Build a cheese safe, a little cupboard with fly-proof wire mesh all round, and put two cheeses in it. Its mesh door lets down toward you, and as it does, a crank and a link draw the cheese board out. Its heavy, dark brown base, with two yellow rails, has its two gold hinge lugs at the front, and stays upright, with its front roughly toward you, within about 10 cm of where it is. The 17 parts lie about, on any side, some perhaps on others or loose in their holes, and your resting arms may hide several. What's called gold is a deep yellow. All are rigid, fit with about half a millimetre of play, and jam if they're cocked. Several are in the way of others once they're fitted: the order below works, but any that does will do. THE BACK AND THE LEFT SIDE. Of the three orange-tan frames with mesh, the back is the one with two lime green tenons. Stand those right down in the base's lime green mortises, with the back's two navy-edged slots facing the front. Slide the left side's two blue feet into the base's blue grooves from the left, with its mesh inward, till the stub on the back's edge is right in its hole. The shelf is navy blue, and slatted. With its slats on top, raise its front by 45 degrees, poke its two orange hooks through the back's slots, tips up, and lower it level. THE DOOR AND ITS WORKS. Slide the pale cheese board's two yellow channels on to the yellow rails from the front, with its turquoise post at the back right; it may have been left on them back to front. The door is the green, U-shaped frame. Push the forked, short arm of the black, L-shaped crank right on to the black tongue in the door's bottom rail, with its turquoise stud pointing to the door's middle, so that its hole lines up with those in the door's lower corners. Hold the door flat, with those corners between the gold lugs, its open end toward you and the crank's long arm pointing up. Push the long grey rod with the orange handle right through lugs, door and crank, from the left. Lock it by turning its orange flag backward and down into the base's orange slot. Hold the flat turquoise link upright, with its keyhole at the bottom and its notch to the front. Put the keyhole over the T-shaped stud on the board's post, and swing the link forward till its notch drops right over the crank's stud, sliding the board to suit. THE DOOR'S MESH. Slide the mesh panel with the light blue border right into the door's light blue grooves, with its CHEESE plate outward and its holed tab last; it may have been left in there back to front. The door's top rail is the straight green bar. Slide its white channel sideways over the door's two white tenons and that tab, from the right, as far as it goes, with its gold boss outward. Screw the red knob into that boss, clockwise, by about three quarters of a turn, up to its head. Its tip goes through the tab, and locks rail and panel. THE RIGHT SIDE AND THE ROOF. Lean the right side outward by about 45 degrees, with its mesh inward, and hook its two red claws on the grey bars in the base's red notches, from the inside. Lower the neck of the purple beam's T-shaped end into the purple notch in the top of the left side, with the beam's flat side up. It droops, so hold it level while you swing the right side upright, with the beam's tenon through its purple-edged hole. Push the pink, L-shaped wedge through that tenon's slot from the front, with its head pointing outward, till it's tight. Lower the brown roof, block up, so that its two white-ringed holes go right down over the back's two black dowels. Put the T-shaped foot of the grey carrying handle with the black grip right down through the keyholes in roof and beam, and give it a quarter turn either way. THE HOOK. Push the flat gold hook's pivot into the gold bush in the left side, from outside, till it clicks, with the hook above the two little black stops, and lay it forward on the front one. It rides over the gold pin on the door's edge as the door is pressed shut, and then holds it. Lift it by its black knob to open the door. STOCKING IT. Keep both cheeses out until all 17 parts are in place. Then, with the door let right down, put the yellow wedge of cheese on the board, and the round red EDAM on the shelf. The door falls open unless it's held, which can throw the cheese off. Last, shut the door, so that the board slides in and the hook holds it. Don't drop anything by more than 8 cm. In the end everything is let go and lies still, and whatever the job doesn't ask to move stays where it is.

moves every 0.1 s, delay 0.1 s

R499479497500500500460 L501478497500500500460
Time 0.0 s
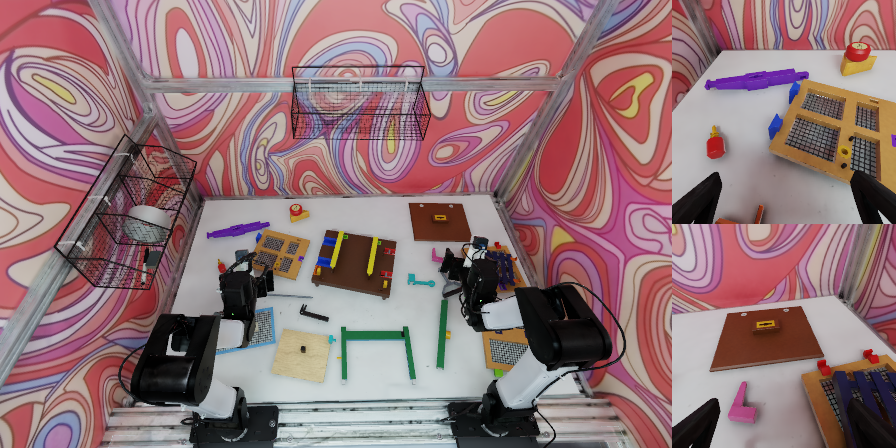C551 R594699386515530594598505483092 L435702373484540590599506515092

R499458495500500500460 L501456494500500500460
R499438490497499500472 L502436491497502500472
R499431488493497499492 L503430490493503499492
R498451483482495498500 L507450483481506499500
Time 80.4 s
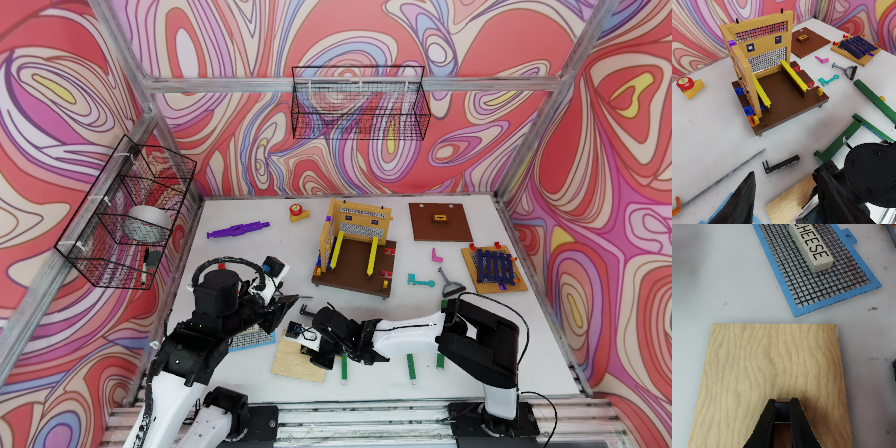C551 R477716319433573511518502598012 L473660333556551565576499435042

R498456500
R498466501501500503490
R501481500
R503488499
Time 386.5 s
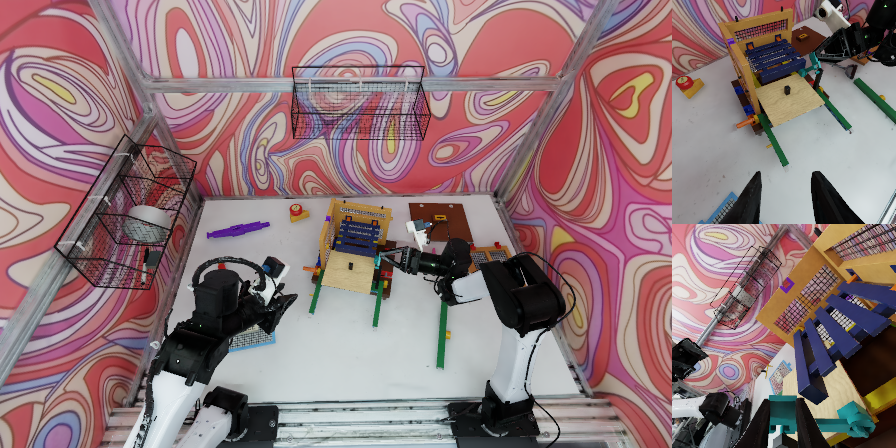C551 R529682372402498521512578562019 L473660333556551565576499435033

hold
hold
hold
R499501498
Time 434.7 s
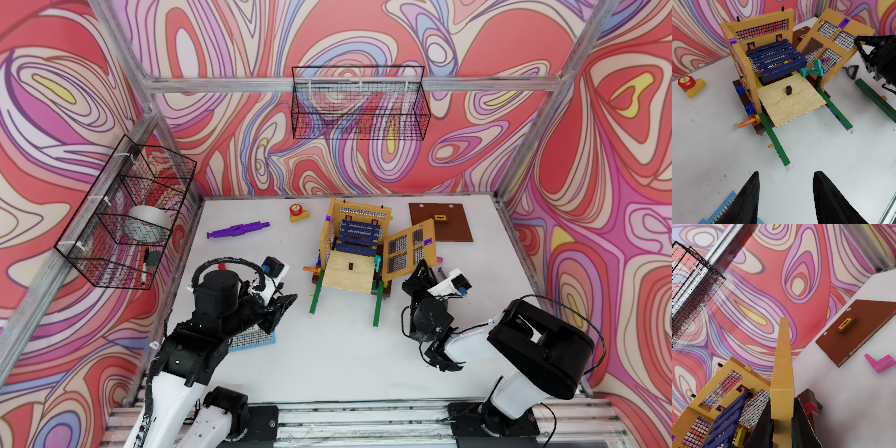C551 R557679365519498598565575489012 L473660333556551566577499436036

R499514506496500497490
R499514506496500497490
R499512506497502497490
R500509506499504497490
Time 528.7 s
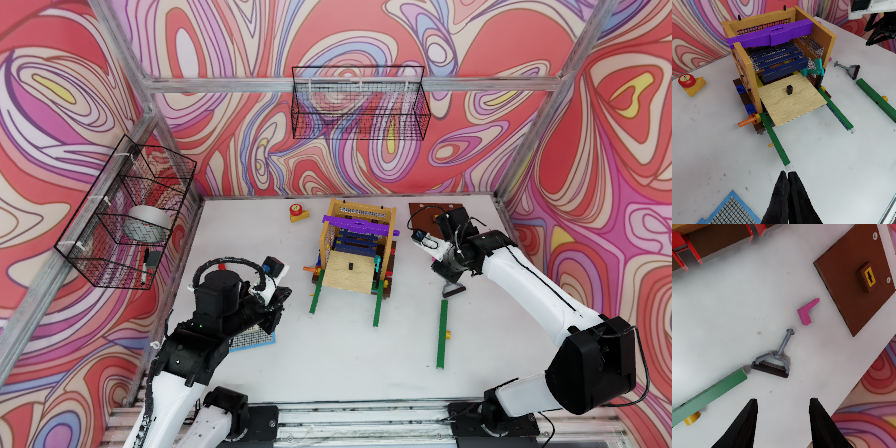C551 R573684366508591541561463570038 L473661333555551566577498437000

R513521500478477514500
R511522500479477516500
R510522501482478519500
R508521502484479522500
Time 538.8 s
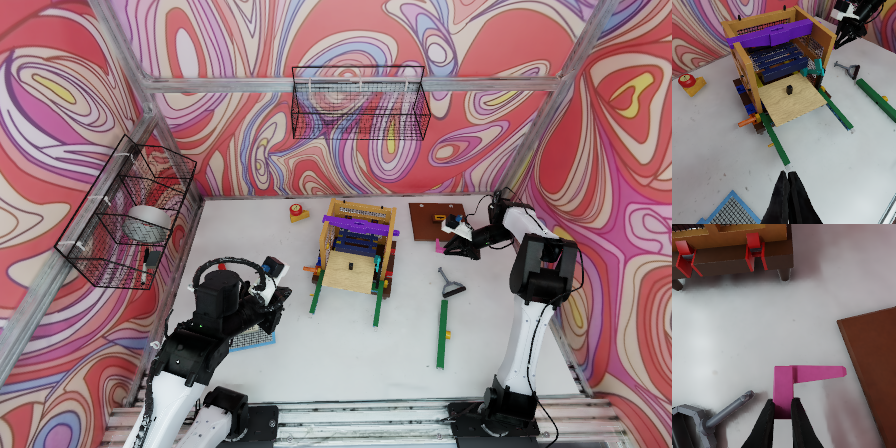C551 R584709393431571510524510596013 L473661333555551566577498436000

hold
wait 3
R485488490500499499490
R471475479502499498490
R459462470503498496490
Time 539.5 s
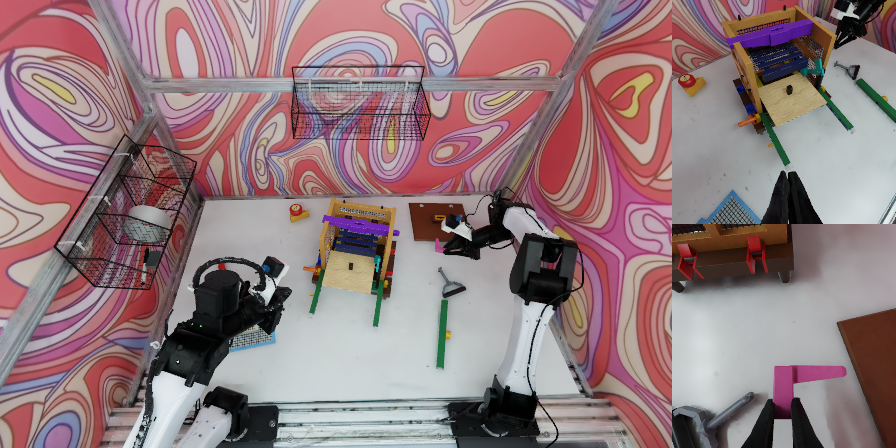C551 R582708391430571509524512596013 L473661333555551566577498436000

R454450471507498495490
R457449476509500494490
R461457475507502494490
R464464474505503495490
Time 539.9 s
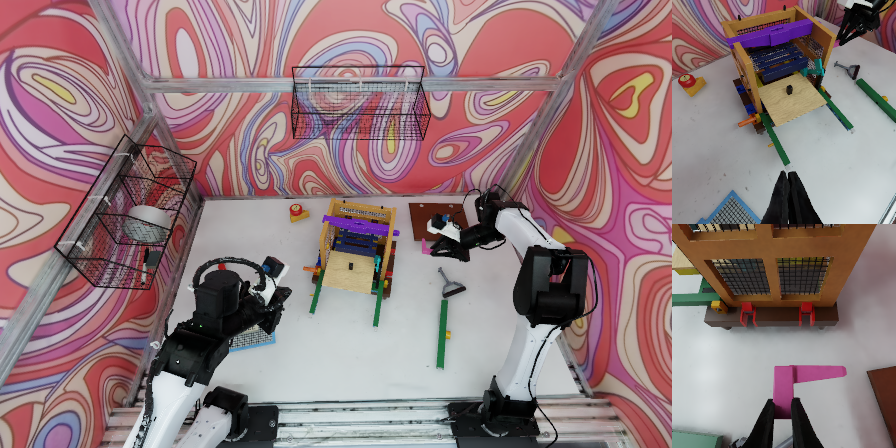C551 R564690379431571510520505598013 L473661333555551566577498436000

R464466474505503495490
R464465474505504496490
R463463475506504497490
R477476486504505497490
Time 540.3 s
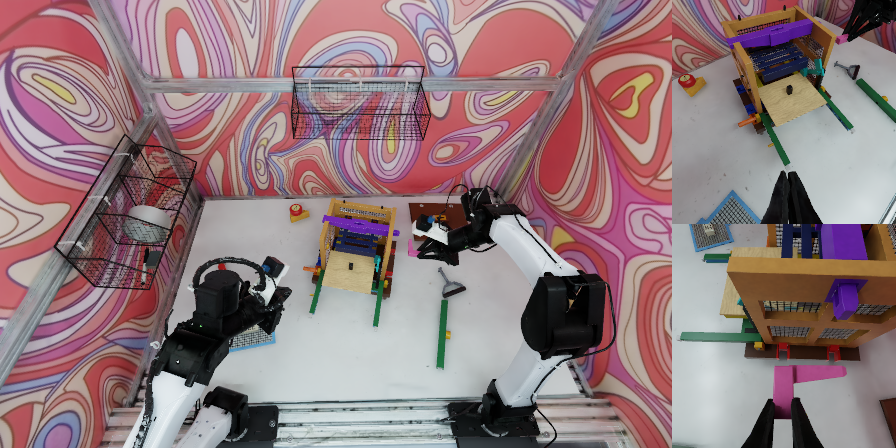C551 R552678369431572512518501598013 L473661333555551566577498436000

R492490497503505497490
R503504505501506497490
R506508507501505497490
R505507507502504497490
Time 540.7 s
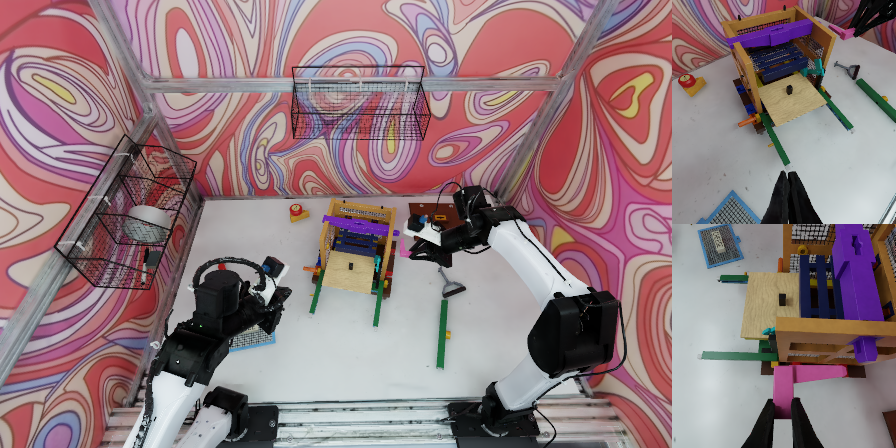C551 R547673365431571513519501598013 L473661333555551566577498436000

R505506507503503497490
R505504506503502497490
R503501505502501498490
R502499503
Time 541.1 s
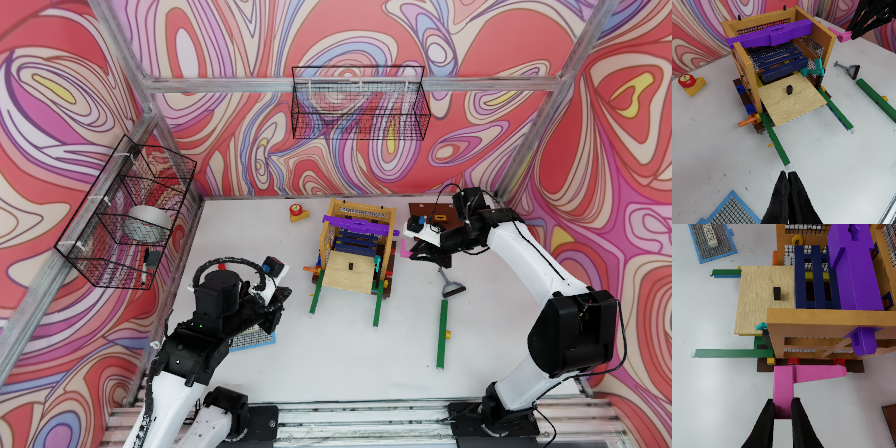C551 R548674366433573515521499598013 L473661333555551566577498436000

R501499501
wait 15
R494498502501500502490
R490498503501500503490
R486498504501500504490
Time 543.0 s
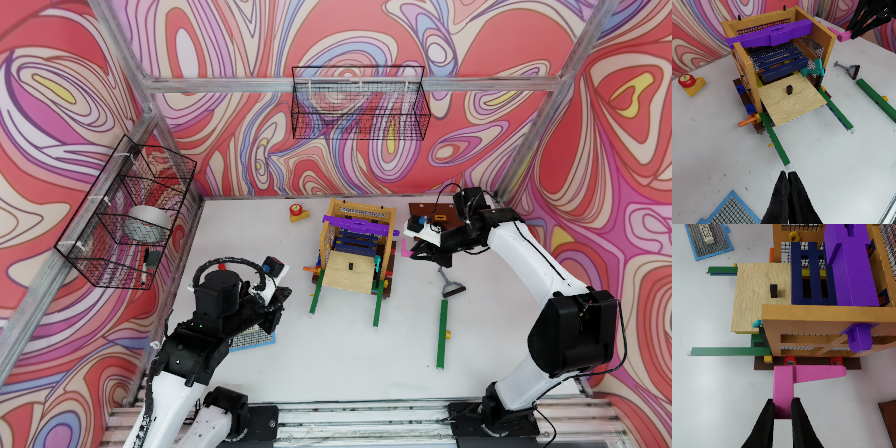C551 R548675367434573516522498598013 L473661333555551566577498436000

R488498504501500504490
R486499504500500504490
R486500505500500504490
R486500505499500504490
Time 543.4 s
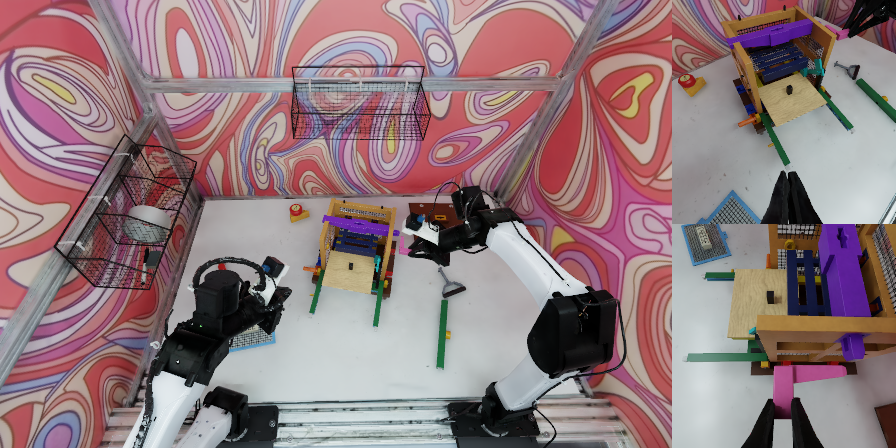C551 R546674368433572518523497597013 L473661333555551566577498436000

R485501506499500504490
R486502506499500503490
R488503506
R491504506
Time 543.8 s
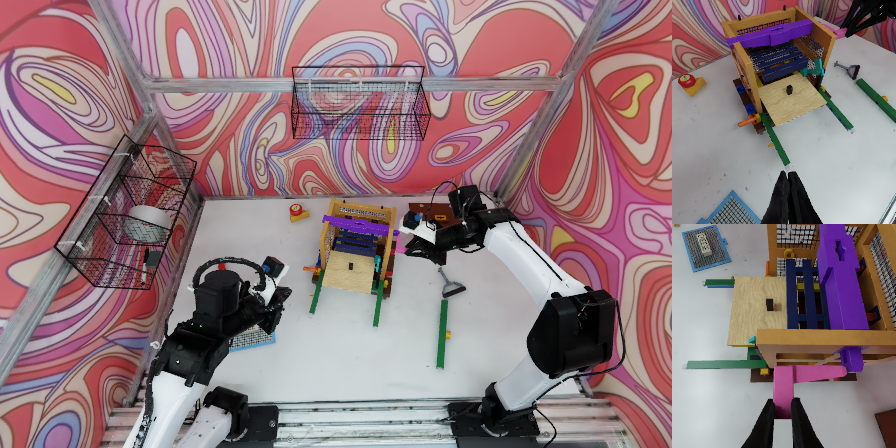C551 R544673369432571519523497597013 L473661333555551566577498436000

R493505505
R493505505
R493505504
R493505504
R494505503
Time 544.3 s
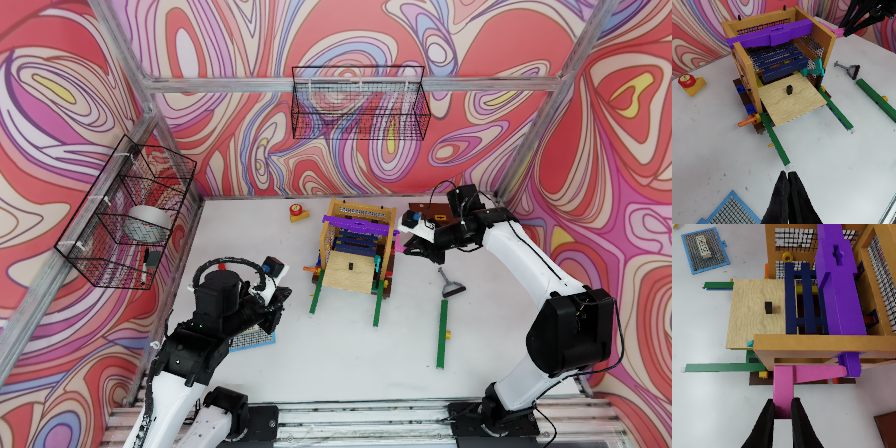C551 R543673369431570518523498597013 L473661333555551566577498436000

R496502502
R498500501
hold
hold
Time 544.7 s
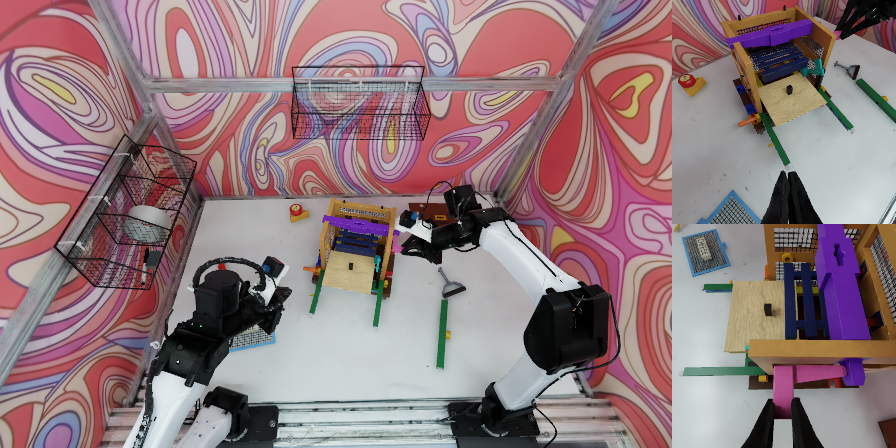C551 R542674370430570518523498597013 L473661333555551566577498436000

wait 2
R501500501
R502500502
R502501503
R502501503
R502500503
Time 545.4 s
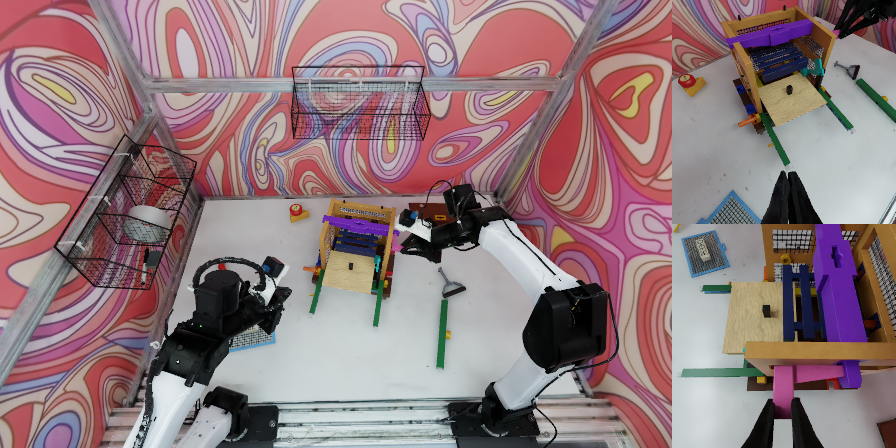C551 R542674371430570518523498597013 L473661333555551566577498436000

R503500502
R503500502
R503500502
R503500502500500501490
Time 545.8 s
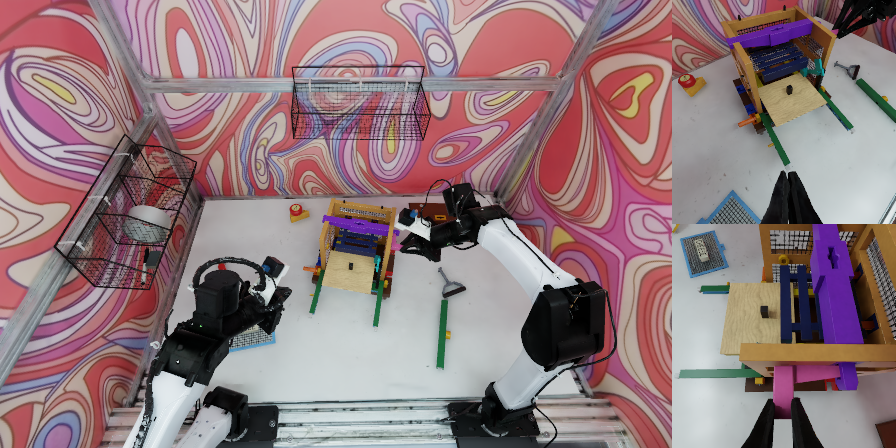C551 R542674372430570518523498597013 L473661333555551566577498436000

R503501502
R502501501
R502501501
R502500501
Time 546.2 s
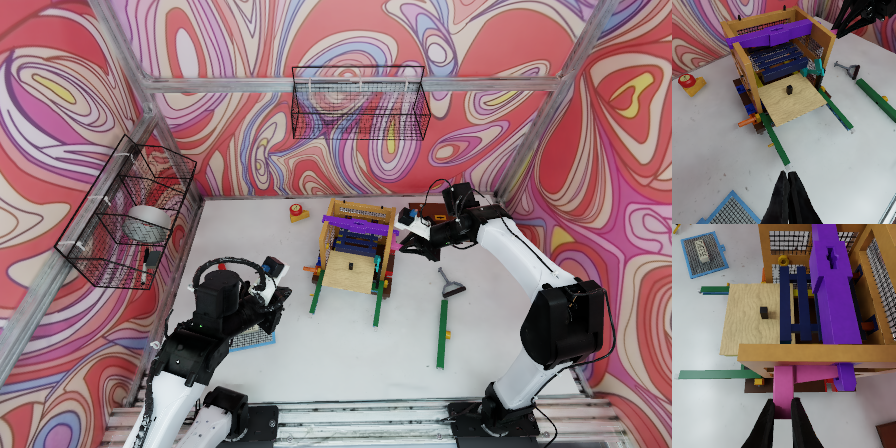C551 R542674372430569517523499597013 L473661333555551566577498436000

R502500501
R502500501
R502500501
R502500501
R502500501
hold
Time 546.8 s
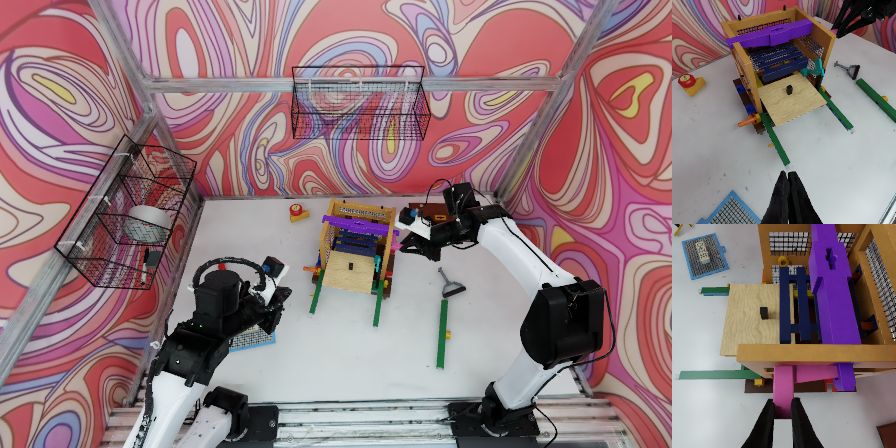C551 R542674372430569517523499597013 L473661333555551566577498436000

hold
hold
R502500503
R502499506501501499490
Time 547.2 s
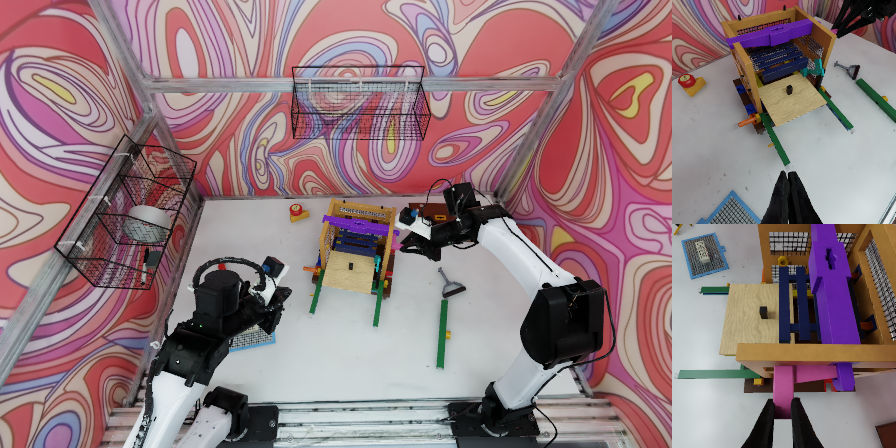C551 R542674372430569517523499597013 L473661333555551566577498436000

R503499508
R503499508502501499490
R503499508502501499490
R504498509503502499490
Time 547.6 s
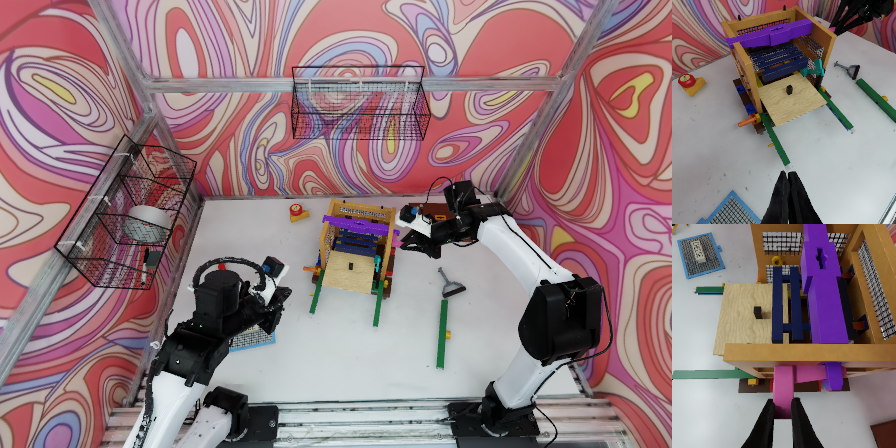C551 R543674374430569518523498597013 L473661333555551566577498436000

R504498510503502499490
R504497512504502498490
R505497514504502498490
R506497516505503498490
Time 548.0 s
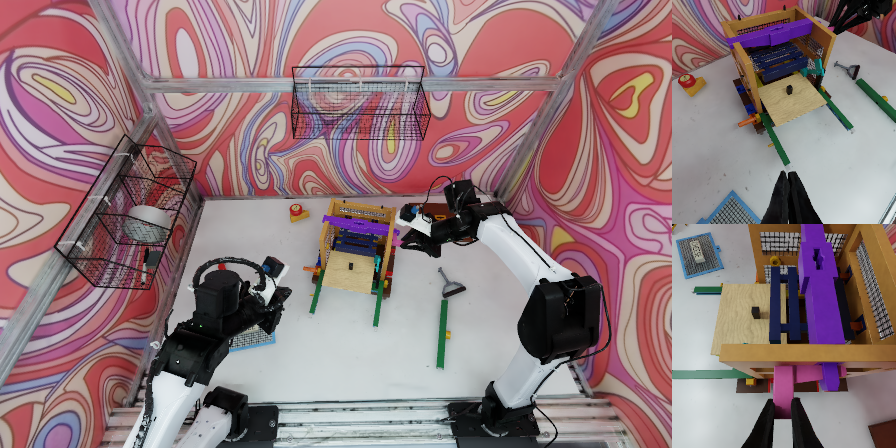C551 R543674375430569518523498597013 L473661333555551566577498436000

R507496518506504498490
R508496519507504498490
R508495522507504498490
R509495524508505498490
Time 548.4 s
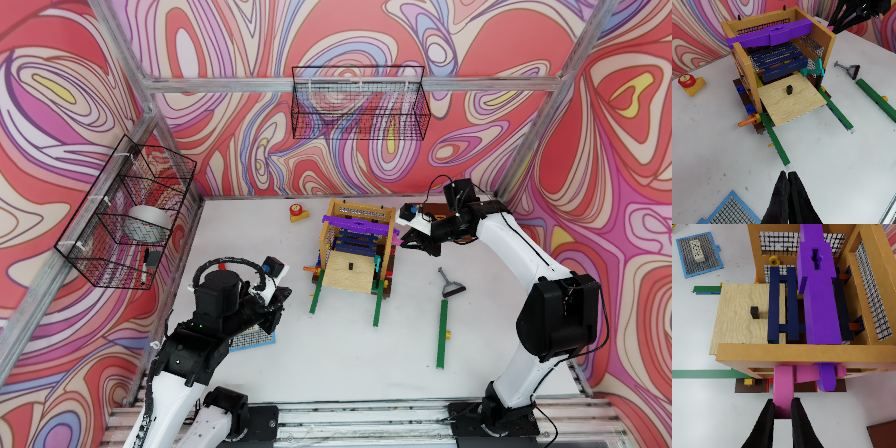C551 R543674376430569518522498597013 L473661333555551566577498436000

R510495526509505497490
R511494529510506497490
R511494528510506497490
R510494528510506497490
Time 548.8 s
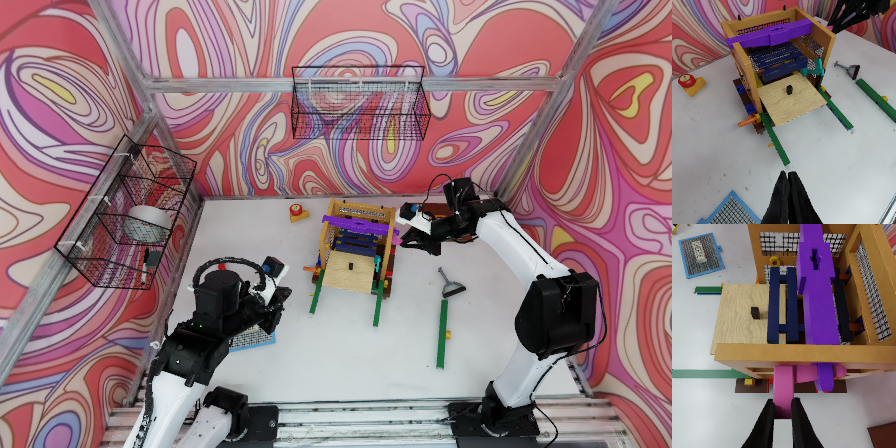C551 R543674376429569516522499598013 L473660333555551566577498436000

R507496523509505497490
R505497519507504498490
R503497515506503498490
R503497514506503498490
R502498512504502499490
R501499509503502499490
R500499506502501499490
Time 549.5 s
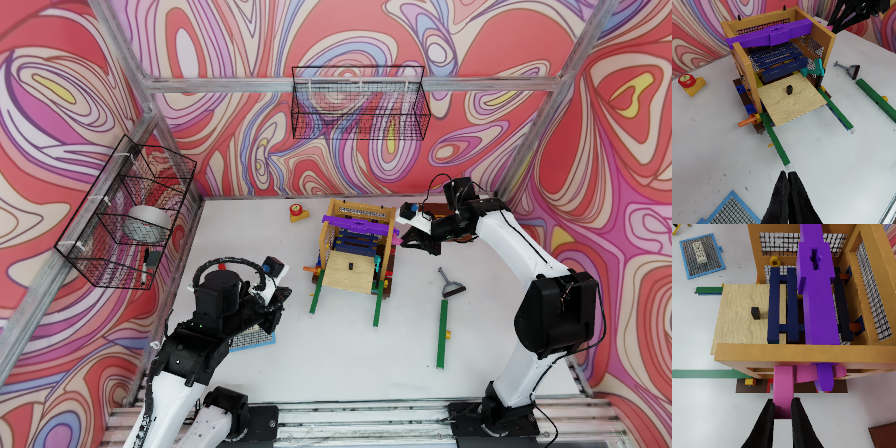C551 R543674376429569516522500598013 L473660333555551566577498436000

R498500504501501500490
R498500502
R498500502
R498500502
R498500502
R498501503
R499500503
R500501503
R500500503
R500500503
R500500501501500500490
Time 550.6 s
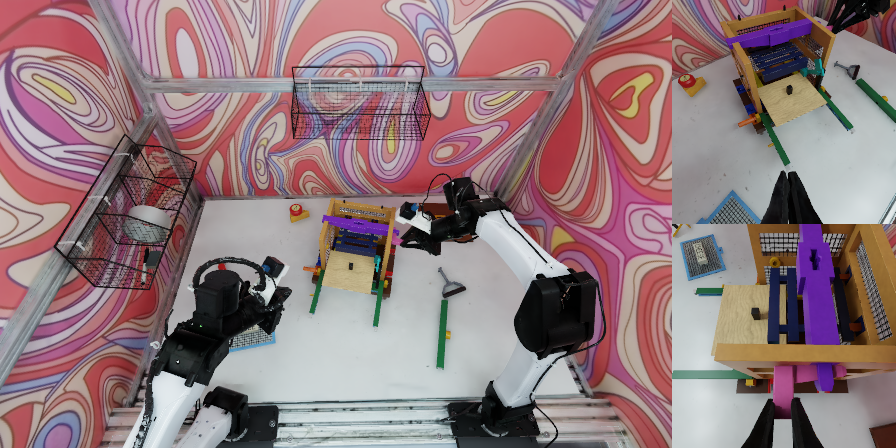C551 R542674376429569516522500598013 L473660333555551566577498436000

R500500500
R499500500500500500521
R500500500500500500521
R500500499500500500517
R500502495
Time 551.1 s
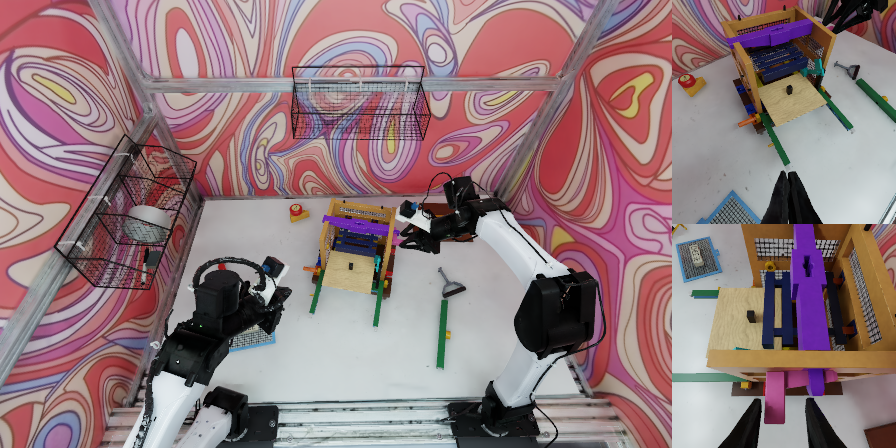C551 R542673378428567519523497597033 L473660333555551566577498436000

R501503492497499499500
R501503492496499499500
R515491489496499499500
R529479487497500499500
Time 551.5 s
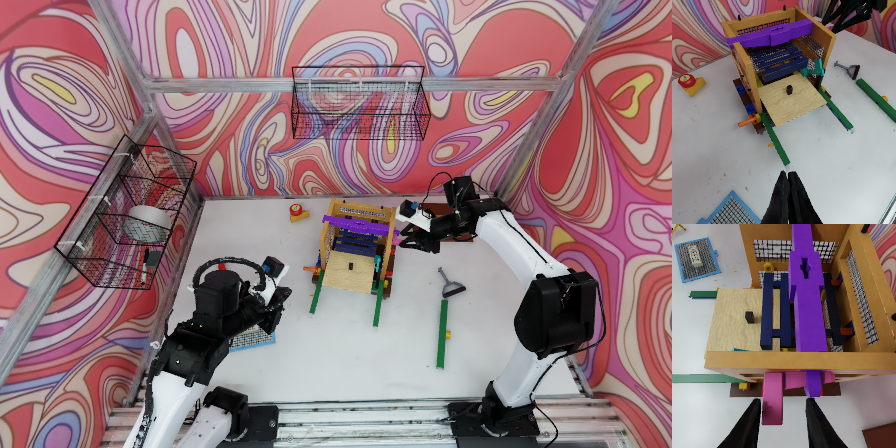C551 R542673377429568518523498597033 L473660333555551566577498436000

R523477493499499500530
R512480499502498501530
R497487499502496502516
R492493501501495502500
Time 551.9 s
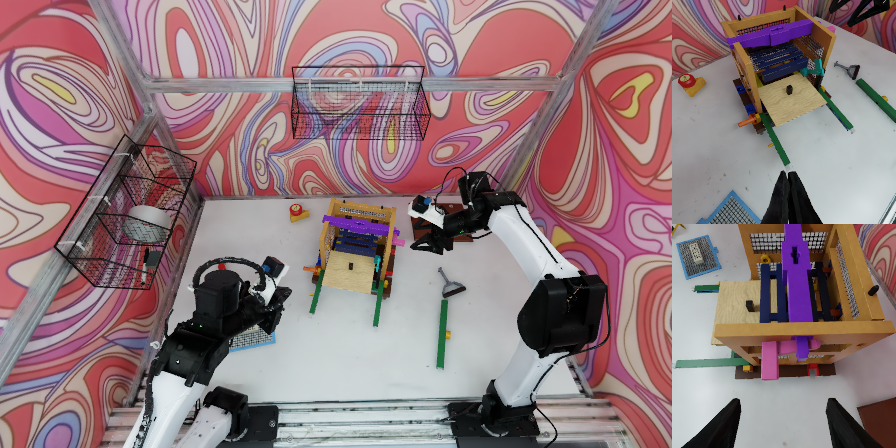C551 R549669377430569518525500597062 L473660333555551566577498436000

R491494504501496502500
R491497506501496502500
R492499504500497502500
R494499502500497502500
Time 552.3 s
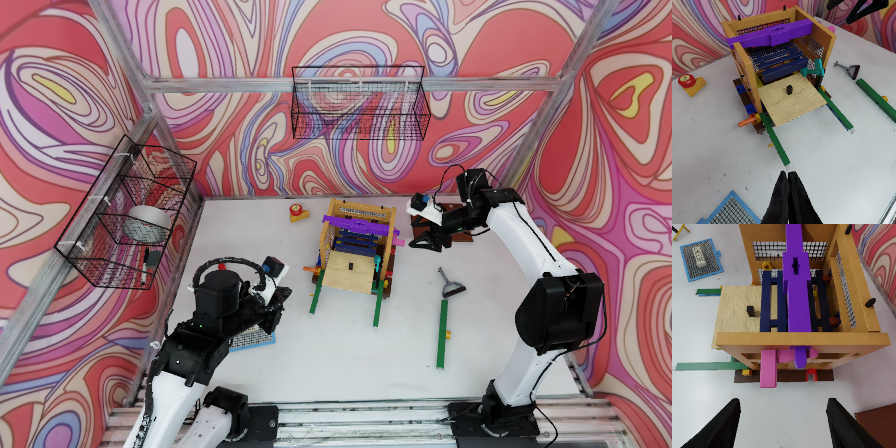C551 R548668378429568517523500597063 L473660333555551566577498436000

R495497501500497502500
R496496501
R496497501
R496498501
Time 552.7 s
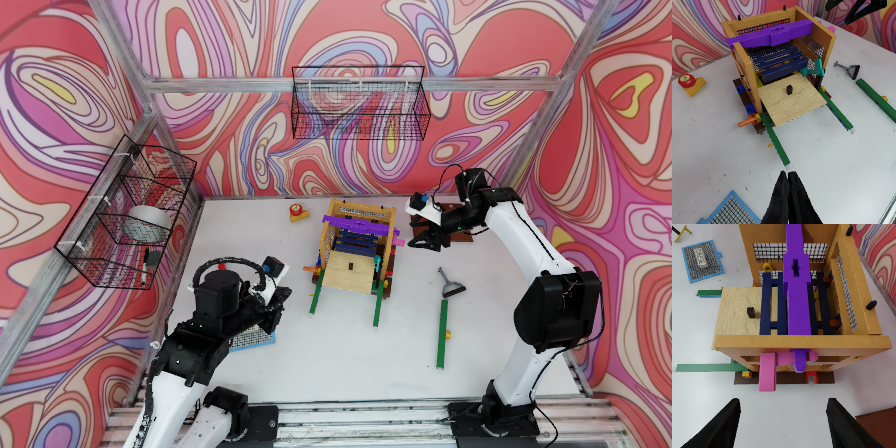C551 R547668378428568517523500597063 L473660333555551566577498436000

R497499500
R498499499
hold
hold
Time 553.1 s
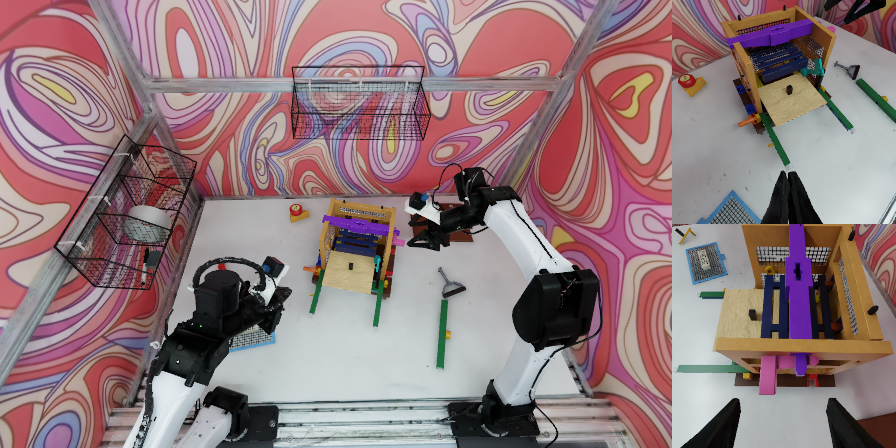C551 R547668378427567515521500598063 L473660333555551566577498436000

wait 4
R496505502
R492509503
R492509503501501500500
R493512504
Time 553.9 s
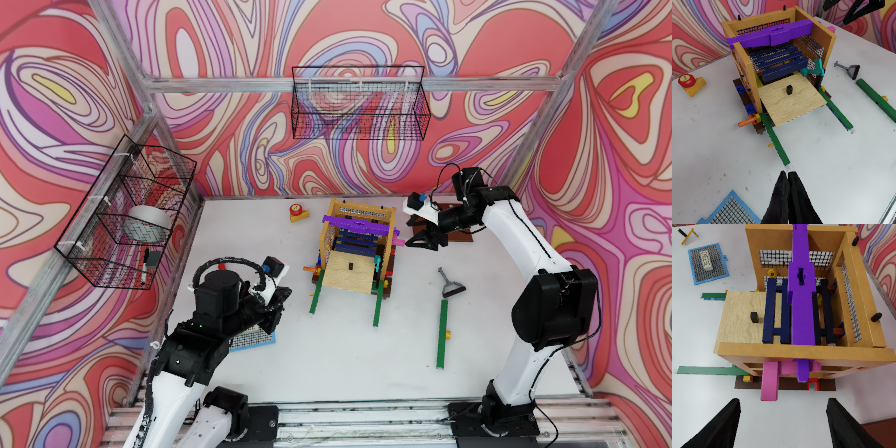C551 R545668378427567515519499598063 L473660333555551566577498436000

R495513504500503499500
R495512504500503499500
R496510504500503499500
R498510504500503499500
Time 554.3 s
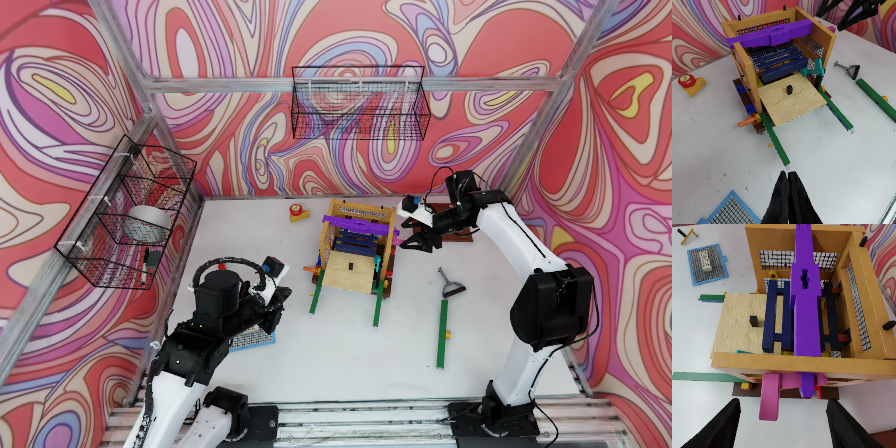C551 R542671378426566514518499598063 L473660333555551566577498436000

R498511505500503498500
R497512504499503498500
R498512504499503498500
R501512504499503498500
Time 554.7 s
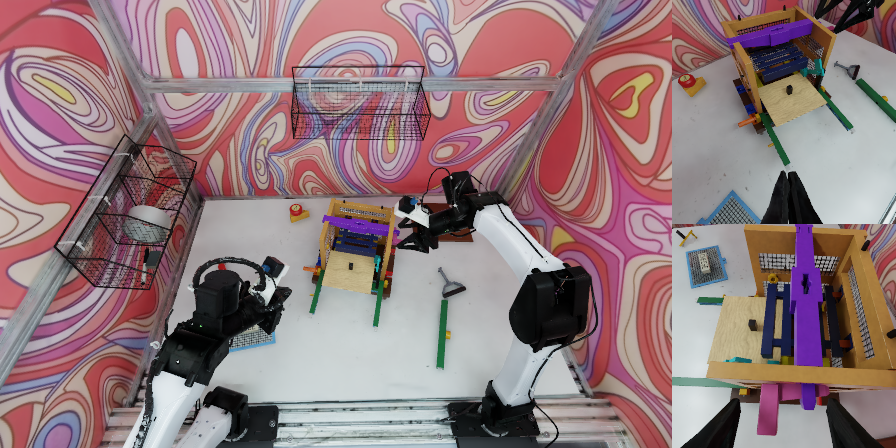C551 R540671379426565515518499598063 L473660333555551566577498436000

R503511504499504498500
R504510503499504497500
R504509503499503497500
R504508502499503497500
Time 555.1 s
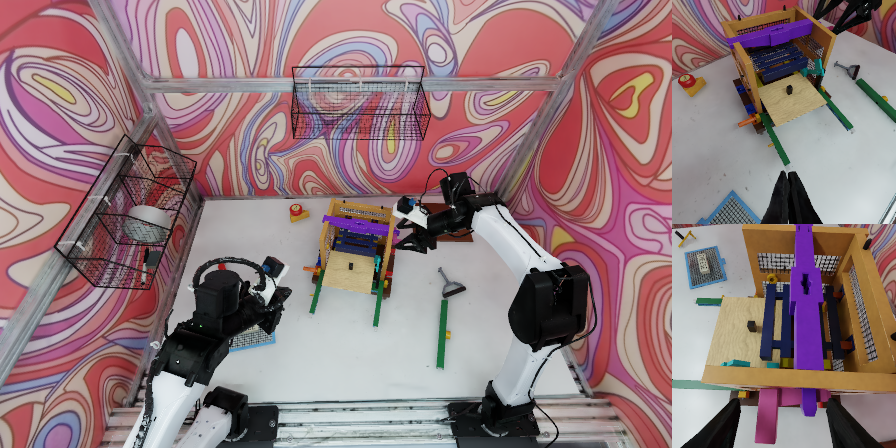C551 R540672379426565515519499598063 L473660333555551566577498436000

R503507502499502498500
R503505501
R502502501
R501501501
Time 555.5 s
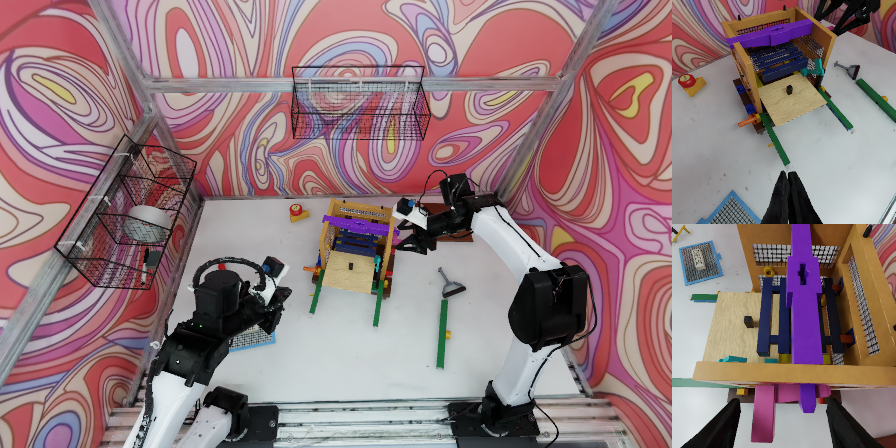C551 R540674380427567516521499598063 L473660333555551566577498436000

hold
hold
R501501500500500500495
R500500500500500500495
R500501500500500500490
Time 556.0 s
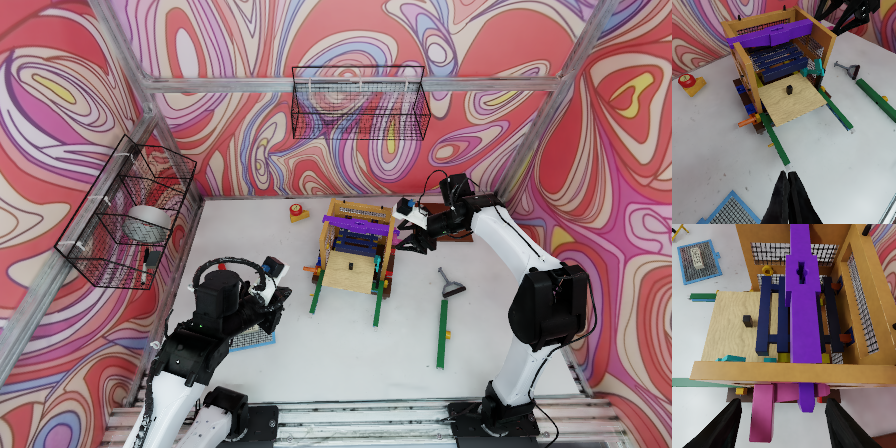C551 R540674380427567516521499598058 L473660333555551566577498436000

R500500500500500500490
R500500500500500500490
R500500500500500500490
R500500500500500500490
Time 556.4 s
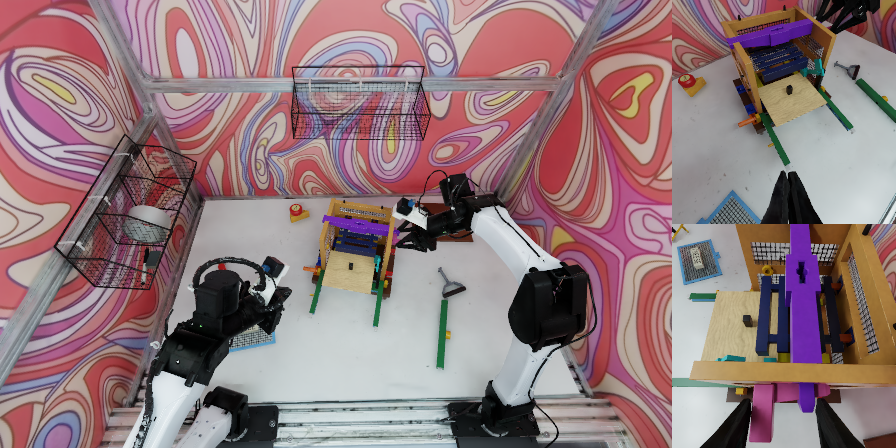C551 R540674380427567516521499598043 L473660333555551566577498436000

R500500500500500500490
R500500500500500500490
R500500499500500500490
R500500499500500500490
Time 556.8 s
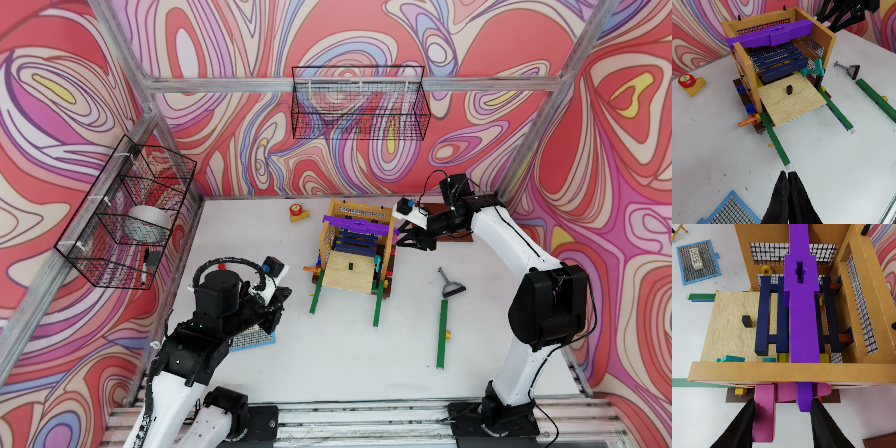C551 R540674380427567516521499598039 L473660333555551566577498436000

R500500499500500500505
hold
hold
hold
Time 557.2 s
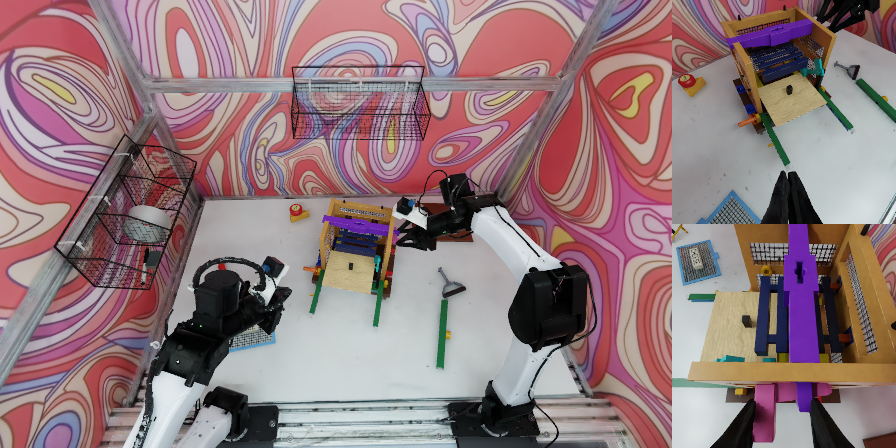C551 R540674380427567516521499598038 L473660333555551566577498436000

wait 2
R500501499500500500520
R500500499500500500520
R500499500500500500512
R500495502
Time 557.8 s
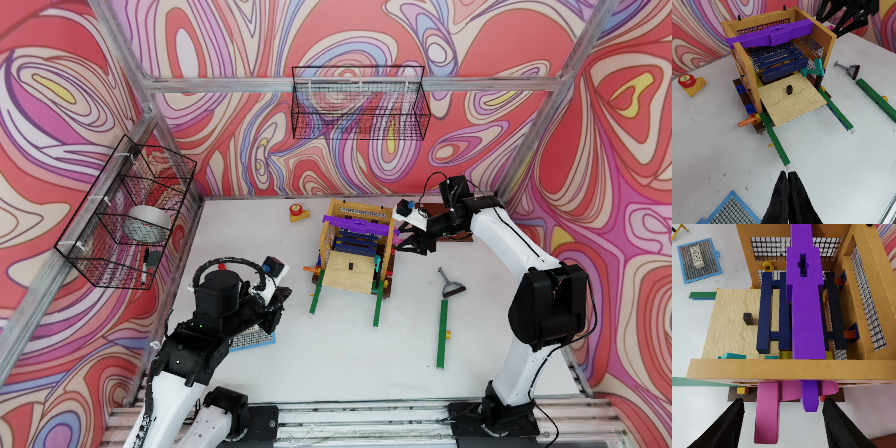C551 R541675379428567515521501598057 L473660333555551566577498436000

R500495502
R500495502
R500495502
R500495502
R500496501
R500498500
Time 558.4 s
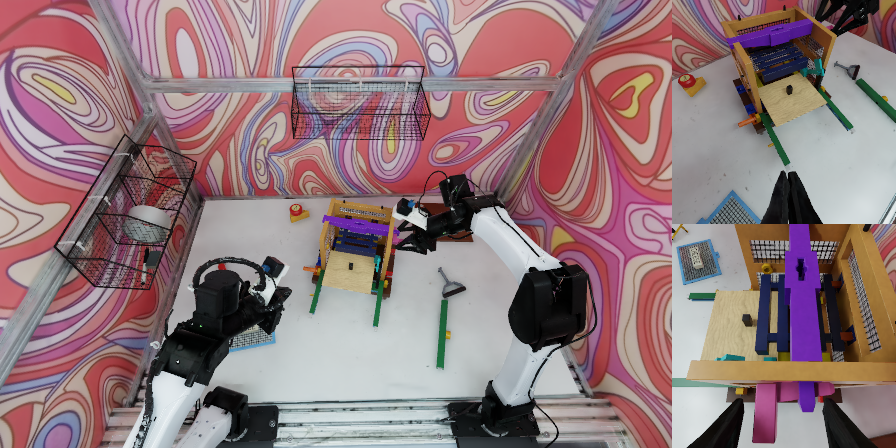C551 R540674380427567516521499598057 L473660333555551566577498436000

hold
hold
R511491493500502499500 L491509498496497498536
R521482488500504499500 L482519496493493497536
R528474482501505499500 L476527493489491496523
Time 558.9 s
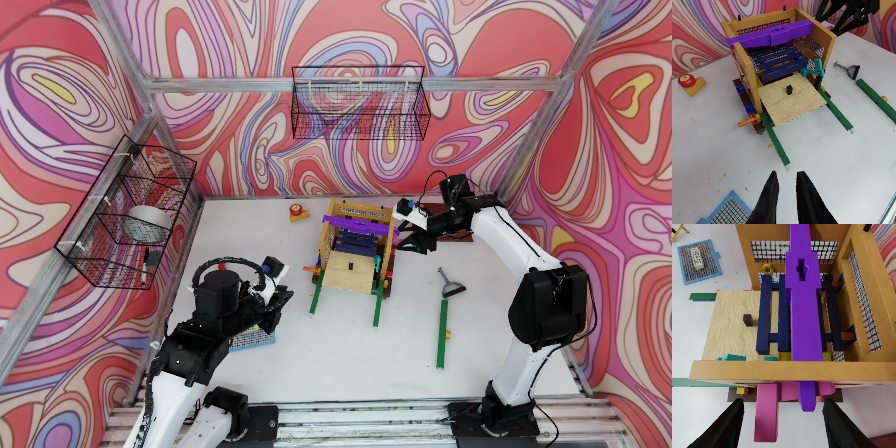C551 R541674379428567516522501598057 L471661333554551567578498438023

R525474471502510499500 L477534488486491495500
R517480460502513498500 L480534486485491494500
R510491458500514498500 L484531486486493493500
R507493462502516500500 L485530486486492492500
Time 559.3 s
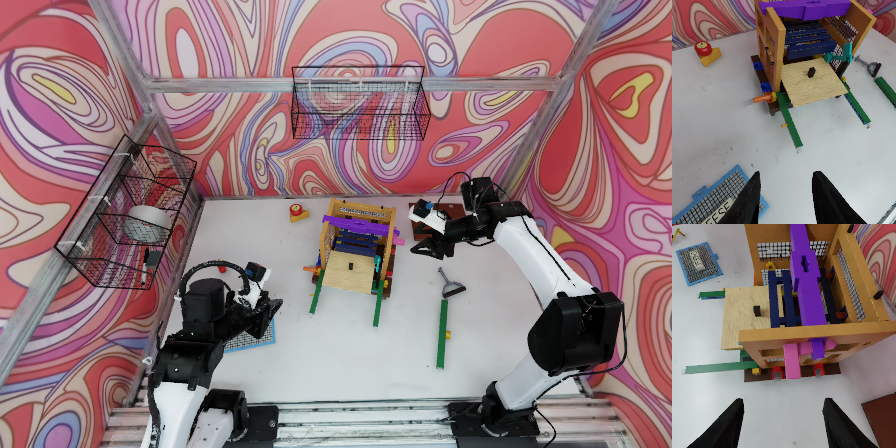C551 R549666370431568524531498595057 L462669332547556568586489450035

R507495466502519501500 L484531486486490491500
R507497473502518502500 L488527486488492492500
R507493474503519504500 L488527486488490491500
R509493474504521506500 L487527487487489490500
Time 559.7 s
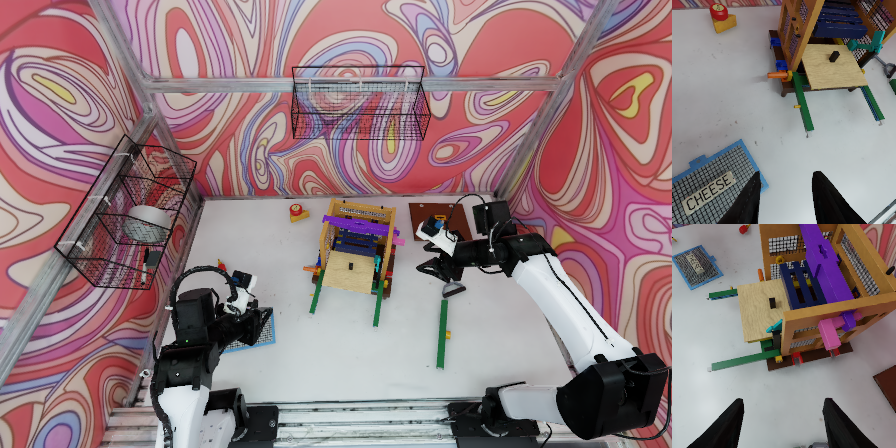C551 R551664356435567535545497589057 L456676330542560568590479462035

R507497478502518505500 L490524488489490491500
R508494476503519507500 L489525488489489491500
R508494476504521509500 L488526488489487491500
R507499481502517508500 L491521489490490492500
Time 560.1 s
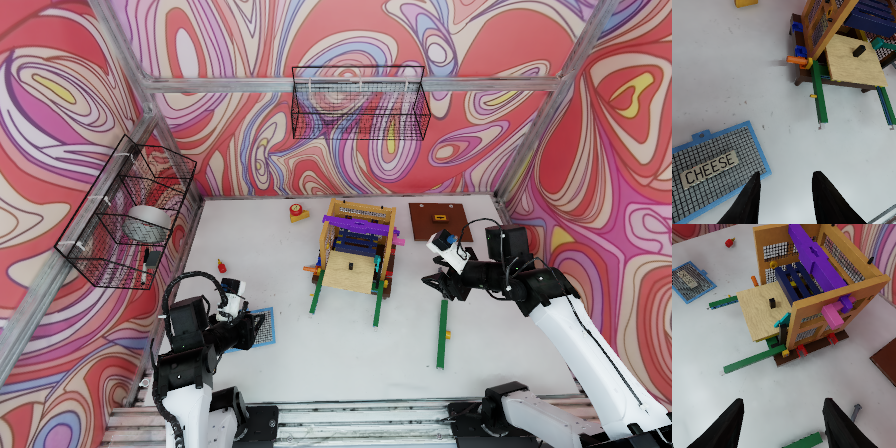C551 R553662346439563548559497580057 L450683328537564568593471477035

R508494479503518511500 L488522489489488491500
R509493479504520513500 L487523489489486491500
R506500485502516510500 L482529488488482490500
R505498495502512507500 L481531487487481490500
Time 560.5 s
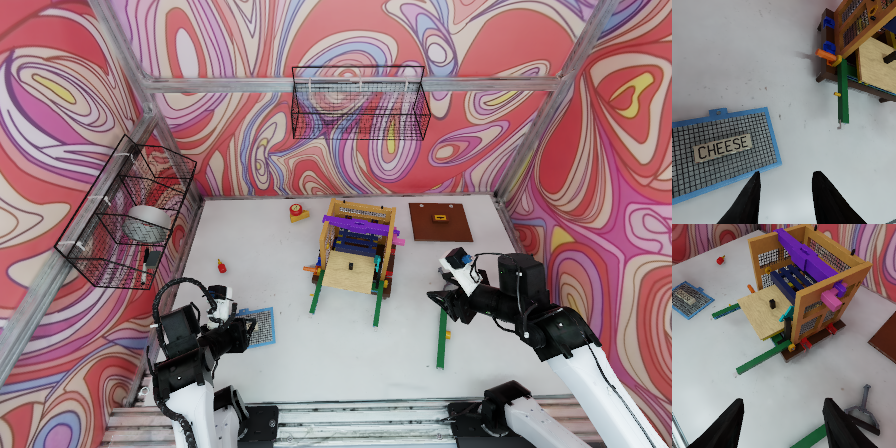C551 R555661335441555559570500571057 L444688326529568568593465495035

R504497507501508504500 L480529487488480490500
R502503510500506502500 L480527488488479491500
R501502508501503501500 L479526487488479491500
R500501507502503501500 L478525486489478492500
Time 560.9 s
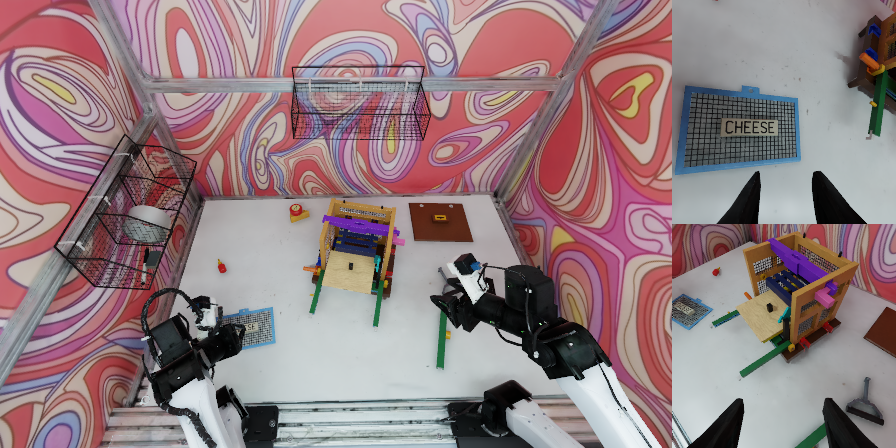C551 R556660334443553563575503566057 L436695324519572567589458519035

R500500506 L475524485489476493500
R500500504 L476524484490476494500
R499499502 L475521485491476494500
L475520485492476494500
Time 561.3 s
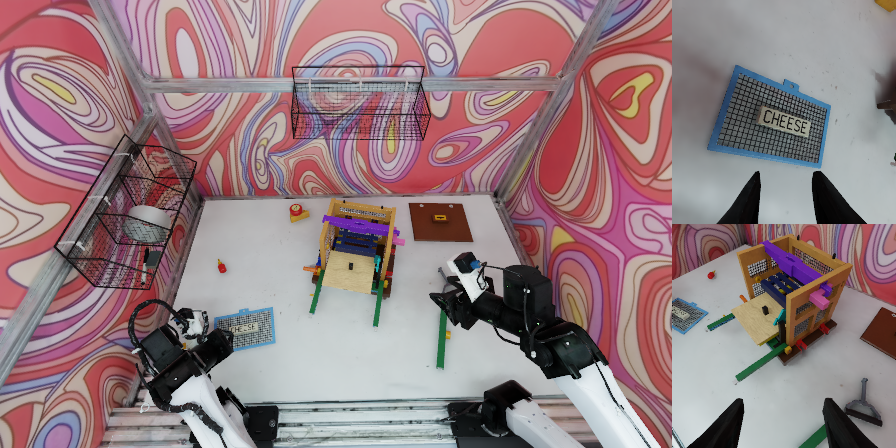C551 R556660335444552565577503564057 L428701321507576564579456543035

L475517484494475494500
L476516484496475494500
L477514483497475494500
L479512484498475494500
